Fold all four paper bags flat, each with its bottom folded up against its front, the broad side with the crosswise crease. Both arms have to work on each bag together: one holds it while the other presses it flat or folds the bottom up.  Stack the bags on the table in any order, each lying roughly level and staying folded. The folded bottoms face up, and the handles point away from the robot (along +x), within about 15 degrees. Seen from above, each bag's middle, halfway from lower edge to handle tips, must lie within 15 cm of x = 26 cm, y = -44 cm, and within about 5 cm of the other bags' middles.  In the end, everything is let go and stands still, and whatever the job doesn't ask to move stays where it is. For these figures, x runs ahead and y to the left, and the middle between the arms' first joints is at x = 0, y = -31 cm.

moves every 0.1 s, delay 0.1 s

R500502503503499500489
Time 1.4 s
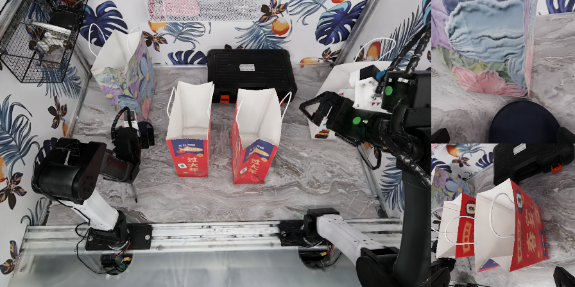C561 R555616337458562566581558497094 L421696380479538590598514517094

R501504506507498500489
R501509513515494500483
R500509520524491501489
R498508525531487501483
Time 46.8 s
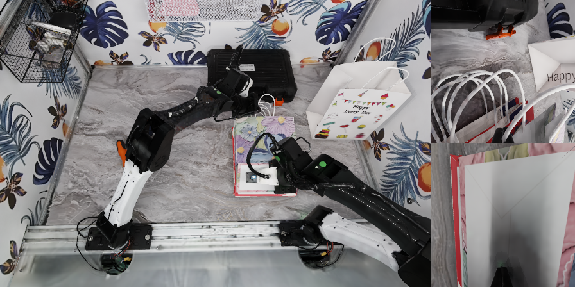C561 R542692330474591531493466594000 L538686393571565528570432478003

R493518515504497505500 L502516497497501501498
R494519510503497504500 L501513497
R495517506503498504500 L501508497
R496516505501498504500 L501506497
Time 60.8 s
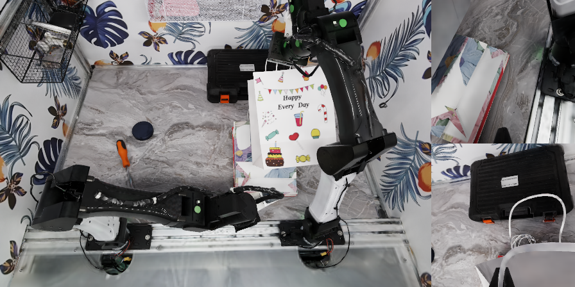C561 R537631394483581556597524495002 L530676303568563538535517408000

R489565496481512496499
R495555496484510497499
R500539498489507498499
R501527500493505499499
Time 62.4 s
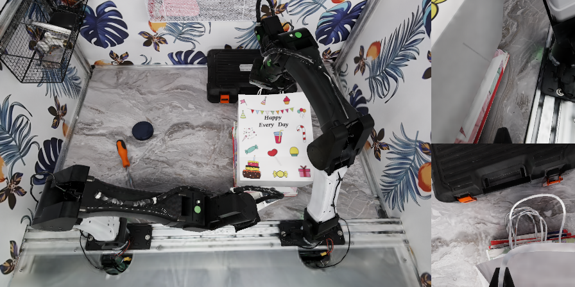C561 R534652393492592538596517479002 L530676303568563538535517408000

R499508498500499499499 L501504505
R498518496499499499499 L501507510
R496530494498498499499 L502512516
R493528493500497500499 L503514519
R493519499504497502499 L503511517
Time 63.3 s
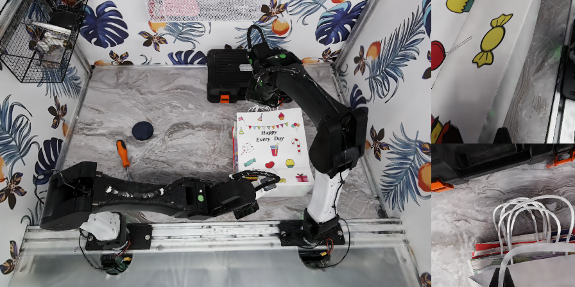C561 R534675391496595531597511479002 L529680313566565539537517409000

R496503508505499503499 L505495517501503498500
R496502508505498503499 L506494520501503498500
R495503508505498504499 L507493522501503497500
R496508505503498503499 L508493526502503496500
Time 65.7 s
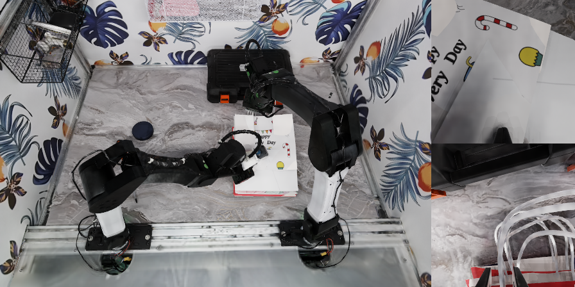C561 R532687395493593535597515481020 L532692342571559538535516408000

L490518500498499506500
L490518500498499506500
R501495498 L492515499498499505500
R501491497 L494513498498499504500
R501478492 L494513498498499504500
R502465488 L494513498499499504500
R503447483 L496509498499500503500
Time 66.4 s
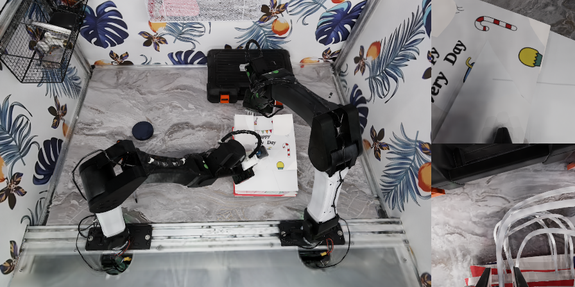C561 R532686394493594533597514481020 L532692342572559538535516408000

R503431479 L498505498500500502500
R503429477503500501500 L499492497
R504435476 L500479496500500501500
R504455476 L501461494
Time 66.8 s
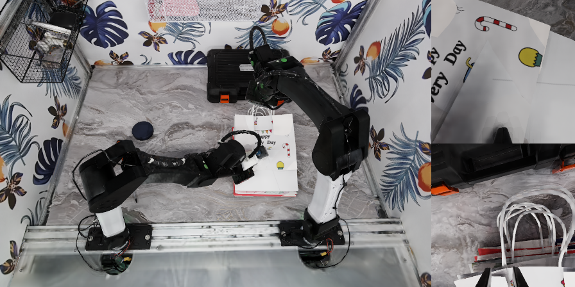C561 R534670391492593536597515481020 L532692342571559537535516408000

R502469478 L500443492
R501479483500500499506 L498431487501500499500
R500481488501500500506 L496427481502500497500
R499480492503501501505 L488446476501500498500
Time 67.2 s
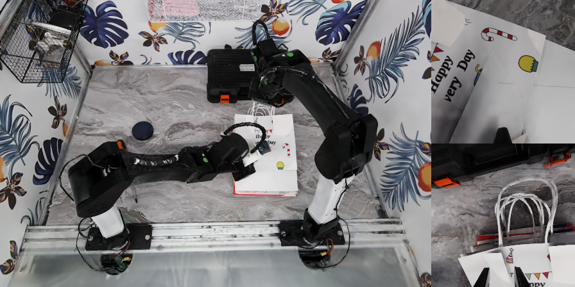C561 R535667387494595532597513481025 L531680340569562537534517408000

R499480493504501501500 L482466474499499500500
R499479494504501501500 L483480480
R498479494504500501500 L486487485
R499482496504500501500 L492489491
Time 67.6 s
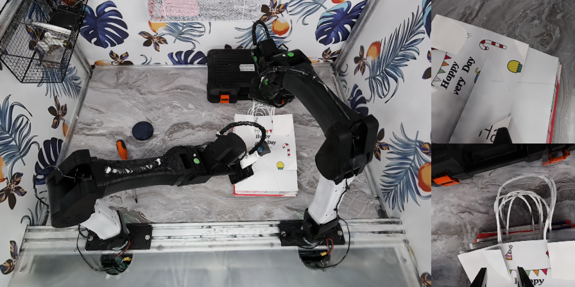C561 R535665386493594533597514481027 L526674333568564536533517407000

R500488498 L496486494500498497500
R501496500 L499482495501499496500
L500481495501499495500
R500503501 L501480496501499495500
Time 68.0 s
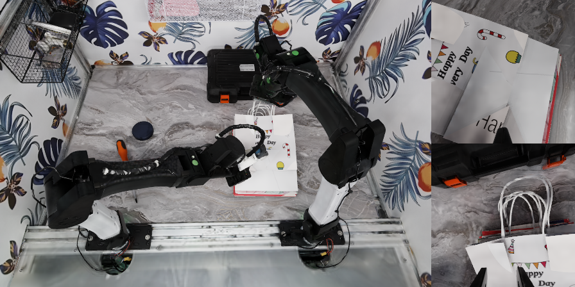C561 R535661385492593535597515481027 L525676333566566537534517408000

R500503501 L501480496501500495500
R499503501 L502482497501500495500
R499502501 L502488498501500496500
R499502501 L502494499
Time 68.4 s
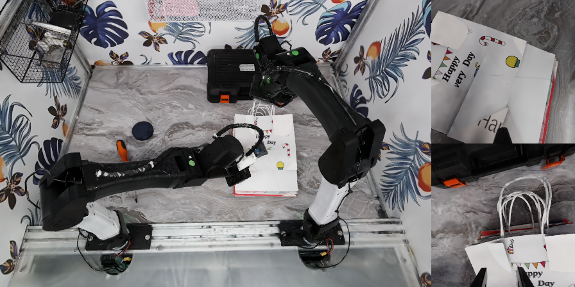C561 R535661385492593536597515481027 L525671332568563537535517408000

R499502501 L502498500
R500502501 L502498501
R500502501 L502498501
R500502501 L502498501
R500502501 L502498501
R500502501 L501499501
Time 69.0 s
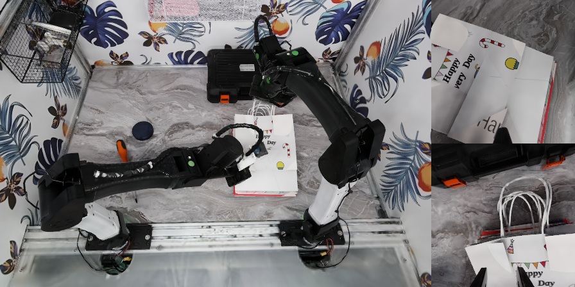C561 R535661385492593536597515481027 L525671332569562537535517408000

R500502501
R500502501
R500502501
R500502501
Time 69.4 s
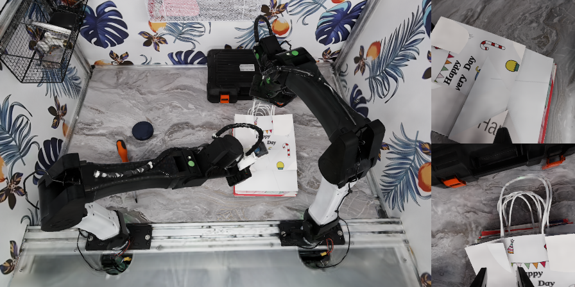C561 R535662385493593535597515481027 L526671332569562538535517408000

hold
hold
hold
hold
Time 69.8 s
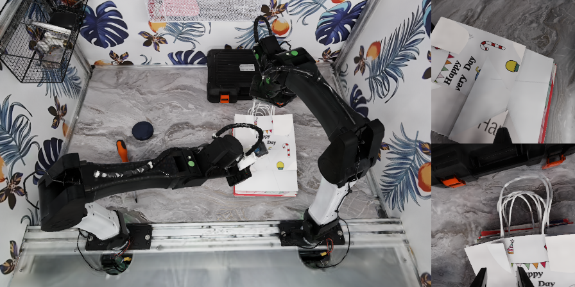C561 R534662385493593535597515481027 L526671332569562538535517408000

hold
hold
hold
hold
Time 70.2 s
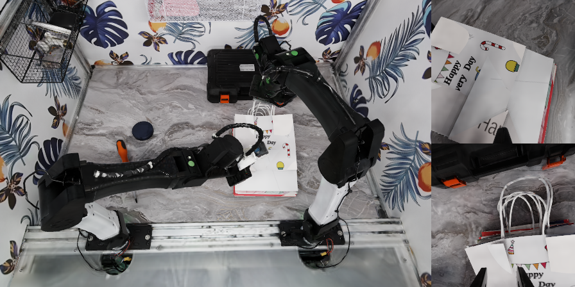C561 R534662385492593536597515481027 L526671332569562538535517408000

hold
hold
hold
hold
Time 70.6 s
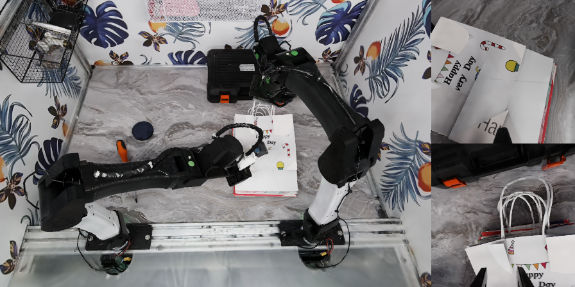C561 R534662385492593536597515481027 L526671332569562538535517408000

done
